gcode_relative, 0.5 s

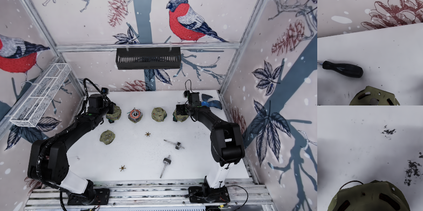R 474 -221 124, 66 19 -73, 16 -98 -11, 93. L 470 247 200, 86 -2 -52, -9 -99 -11, 31. Camera -121 -56 880, 64 0 -77, -2 -100 -1

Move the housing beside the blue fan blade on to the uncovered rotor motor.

T1 G91 G1 X-0.1 Y-0.1 Z-1.0 A0.0 B0.1 C0.0 S92.8
T2 G91 G1 X0.0 Y0.0 Z0.0 A0.0 B0.0 C0.0 S32.0
